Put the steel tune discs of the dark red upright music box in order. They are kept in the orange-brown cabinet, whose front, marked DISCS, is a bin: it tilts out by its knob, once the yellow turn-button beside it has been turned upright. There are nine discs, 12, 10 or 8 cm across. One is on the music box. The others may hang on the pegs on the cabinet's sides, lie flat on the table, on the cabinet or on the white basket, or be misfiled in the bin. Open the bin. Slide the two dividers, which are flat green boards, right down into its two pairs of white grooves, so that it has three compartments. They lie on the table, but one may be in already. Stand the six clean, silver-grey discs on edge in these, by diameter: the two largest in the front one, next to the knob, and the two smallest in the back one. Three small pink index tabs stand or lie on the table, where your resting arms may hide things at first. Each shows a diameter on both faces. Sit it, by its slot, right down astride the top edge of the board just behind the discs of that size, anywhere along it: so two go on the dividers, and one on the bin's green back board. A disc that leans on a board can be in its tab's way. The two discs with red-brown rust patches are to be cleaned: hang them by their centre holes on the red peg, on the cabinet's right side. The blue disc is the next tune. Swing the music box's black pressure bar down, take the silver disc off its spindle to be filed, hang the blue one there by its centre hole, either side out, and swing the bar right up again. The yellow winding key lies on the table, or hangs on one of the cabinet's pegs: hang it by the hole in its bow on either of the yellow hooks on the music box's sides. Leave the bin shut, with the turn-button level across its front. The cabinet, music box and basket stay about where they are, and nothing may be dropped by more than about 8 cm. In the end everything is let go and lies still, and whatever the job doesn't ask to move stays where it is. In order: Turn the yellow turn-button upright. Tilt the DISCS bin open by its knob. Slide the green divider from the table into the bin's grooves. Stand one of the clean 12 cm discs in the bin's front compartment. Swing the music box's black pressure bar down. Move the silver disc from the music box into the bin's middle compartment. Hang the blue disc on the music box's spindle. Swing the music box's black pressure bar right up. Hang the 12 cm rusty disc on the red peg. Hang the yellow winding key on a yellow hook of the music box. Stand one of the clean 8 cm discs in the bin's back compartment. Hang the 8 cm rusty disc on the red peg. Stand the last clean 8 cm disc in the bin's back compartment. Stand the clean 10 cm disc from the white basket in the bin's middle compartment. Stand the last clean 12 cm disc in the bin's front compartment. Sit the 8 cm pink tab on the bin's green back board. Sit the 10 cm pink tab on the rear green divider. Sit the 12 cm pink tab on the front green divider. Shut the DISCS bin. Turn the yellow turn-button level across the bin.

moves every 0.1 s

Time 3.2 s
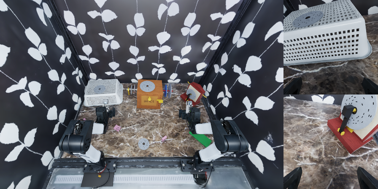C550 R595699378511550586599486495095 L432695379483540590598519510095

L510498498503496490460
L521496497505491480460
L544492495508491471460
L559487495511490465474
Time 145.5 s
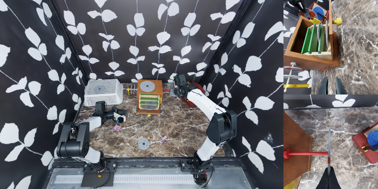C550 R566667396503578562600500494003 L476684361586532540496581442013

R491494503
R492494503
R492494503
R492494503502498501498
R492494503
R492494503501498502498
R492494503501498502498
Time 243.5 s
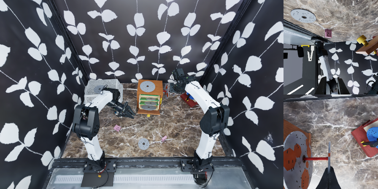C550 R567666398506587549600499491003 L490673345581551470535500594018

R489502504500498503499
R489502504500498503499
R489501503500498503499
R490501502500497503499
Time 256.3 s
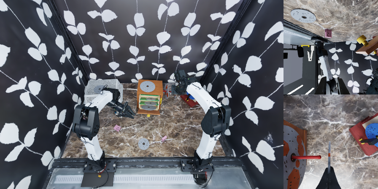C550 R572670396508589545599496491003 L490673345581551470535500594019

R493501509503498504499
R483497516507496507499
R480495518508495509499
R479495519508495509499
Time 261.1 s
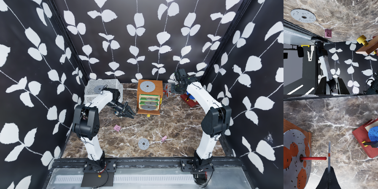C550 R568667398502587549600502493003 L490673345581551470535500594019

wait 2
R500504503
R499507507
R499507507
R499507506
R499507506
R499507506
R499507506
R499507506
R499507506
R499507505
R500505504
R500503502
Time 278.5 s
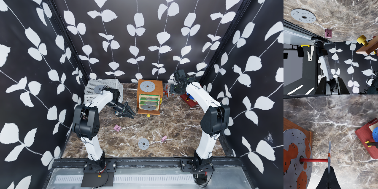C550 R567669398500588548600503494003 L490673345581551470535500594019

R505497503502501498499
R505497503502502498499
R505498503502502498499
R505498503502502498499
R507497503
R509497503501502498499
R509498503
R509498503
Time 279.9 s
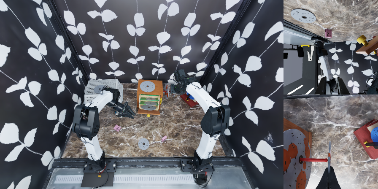C550 R568669398501587548600502494003 L490673345581551470535500594019

R504499502
R503501502
R502501501
hold
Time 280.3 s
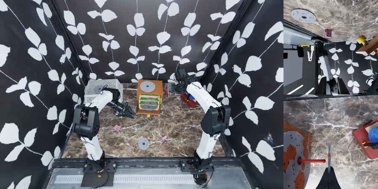C550 R569668399502587549600501493003 L490673345581551470535500594019

R500502500
R499503500
R499503500
R499503500
R499503500
R499503500
R499503500
R500503500
R500503500
R500503500
R500503500
R500503500
R500503500
R500503500
R500503500
R500503500
R500503500
R500503500
R500502500
hold
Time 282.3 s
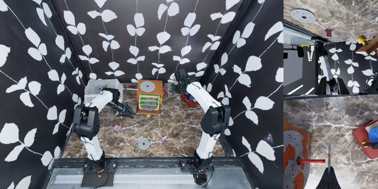C550 R569669399502587548600501493003 L490673345581551470535500594019

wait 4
R501500500
R498501500
R495501499
R493500500
R492500500
R492499500
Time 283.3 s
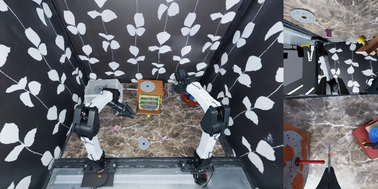C550 R569669399503588548600501493003 L490673345581551470535500594019

R491498500
R490497500
R490496500
R491495501
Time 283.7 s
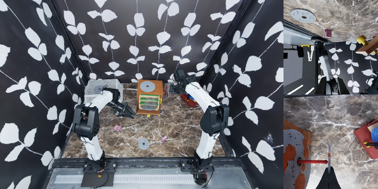C550 R567670399502588547600501494003 L490673345581551470535500594019

R491494501
R491493501
R489492501
R487492502
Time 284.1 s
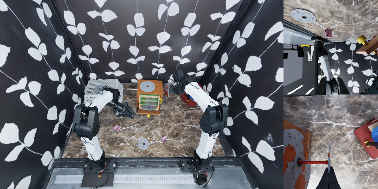C550 R567671399504588547600500493003 L490673345581551470535500594019

R486491502
R486491502502499502499
R487491501503499503499
R487491501503499503499
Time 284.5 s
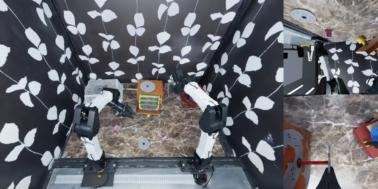C550 R567671399505588547600498492003 L490673345581551470535500594019

R486491501503499503499
R487491501503499503499
R487491501502498503499
R487492502502498503499
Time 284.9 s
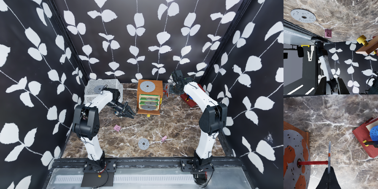C550 R567671399506588547600498491003 L490673345581551470535500594019

R488492502502497503499
R488494502502497503499
R489495502502497503499
R489495502502497503499
R489495502502497503499
R490496503502497503499
R490496503502497503499
R490496503502497503499
R490496503502497503499
R490496503502497503499
R490496503502497503499
R490496503502497503499
R490496503502497503499
R490496503502497503499
R504498501501499502499
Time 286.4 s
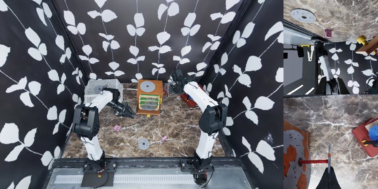C550 R567670399507588547599497490003 L490673345581551470535500594019

R518500500500501500499
R518500500
R517500500
R511501498
R506501497499500499499
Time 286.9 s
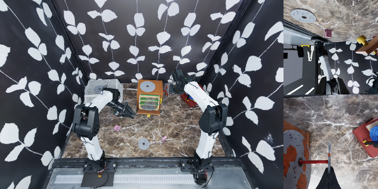C550 R567670399505588547600499491003 L490673345581551470535500594019

R509493498501499501499
R513485499502499502499
R510485499502499502499
R507485499502499502499
R507487499
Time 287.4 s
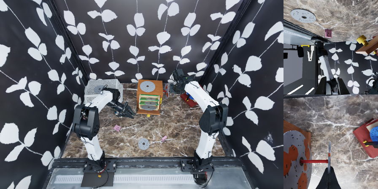C550 R567669399503588547600500492003 L490673345581551470535500594019

R507489498
R509492497
R522495496501503496499
R530495497500506494499
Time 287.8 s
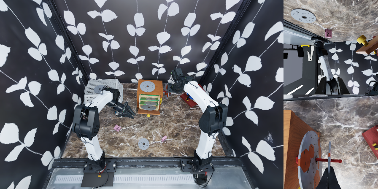C550 R561667399495587548600506498003 L490673345581551470535500594019

R530495497500506494499
R527495496500505494499
R525496496500505494499
R522496496501505495499
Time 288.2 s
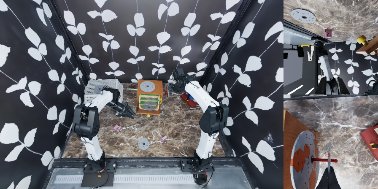C550 R564667399496588548600506497003 L490673345581551470535500594019

R516496497501504495499
R511496497501503496499
R508496498500502496499
R507496498500502497499
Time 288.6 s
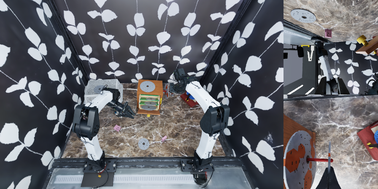C550 R565667399498588548600505496003 L490673345581551470535500594019

R507496498500502497499
R507496498500502497499
R507496498500502497499
R507496498500502497499
R507496498500502497499
R506496498500502497499
R506496499501502497499
R506496499501502497499
R506496499501502498499
R507496498500502498499
R509498500500502498499
R511499502500503498499
R512500504500503498499
R513501505500503498499
R513501505500503498499
R513501505500503498499
R513501505500503498499
R513501505500503498499
R513501505500503498499
R513501505500503498499
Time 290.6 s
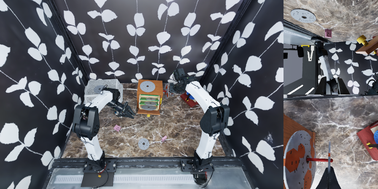C550 R565667399498588548600504497003 L490673345581551470535500594019

R513501505500503498499
R513501505500503498499
R513501505500503498499
R513501505500503498499
R513501505500503498499
R513501505500503498499
R513501505500503498499
R510502504500503498499
R507502504501503498499
R505503504500503498499
R504504503500503498499
R504504503500503498499
R504504503500503498499
R504504503500503499499
R504504503500503499499
R504504503500503499499
R504504503500503499499
R504504504500503499499
R504504503500503498499
R504503503
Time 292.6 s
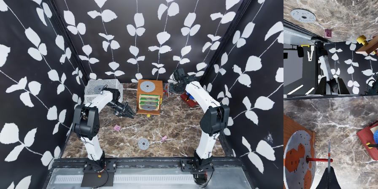C550 R565667399499588548600503496003 L490673345581551470535500594019

R504503503
R504503503
R504504503
R504503503
R508504504
R511503505500503498499
R513503505500503498499
R514503506500503498499
R514503506500503498499
R514503505500503498499
R513503505500503498499
R513503505500503498499
R513503505500503498499
R513503505500503498499
R513503505500503498499
R513503505500503498499
R513503505500503498499
R513503505500503498499
R513502505500503498499
R513502505500503498499
R513503505500503498499
R510503505
R508502505500502498499
R508502505
R508503505
R508502505
R508502505
R508503505
R508502505
R508503505
R508502504
R508502504
R508502504
R508502505
R508502504
R508502504
R506502504
R504503503500503498499
R501502503500503498499
R498502502500503498499
R493503503
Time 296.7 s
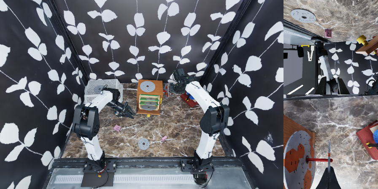C550 R565667399500588548600503495003 L490673345581551470535500594019

R489504503500502498499
R490504503
R490503503
R490504503
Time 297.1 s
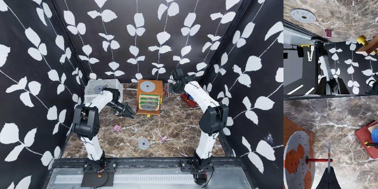C550 R565667399503587548600501493003 L490673345581551470535500594019

R491503503
R491503503
R491504503
R491504503
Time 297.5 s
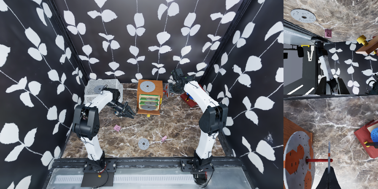C550 R565667399504588548600500493003 L490673345581551470535500594019

R491503503
R492503503501498502499
R492503503501498503499
R492503503501498503499
R492503503501498503499
R492503503501498503499
R493503503501498503499
R493503503501498503499
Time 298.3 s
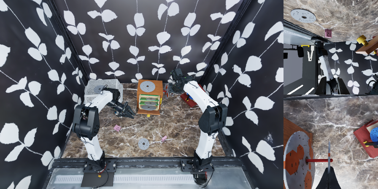C550 R565667399505587548600499492003 L490673345581551470535500594019

R493503503501498503499
R493503502500498503499
R493503501500498503499
R493503501500498502499
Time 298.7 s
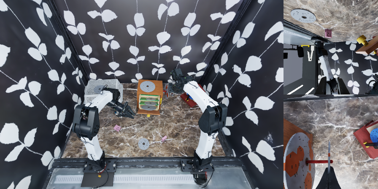C550 R565668399505587549600499492003 L490673345581551470535500594019

R494503501500498502499
R495502501499498502499
R496501500
R496501500
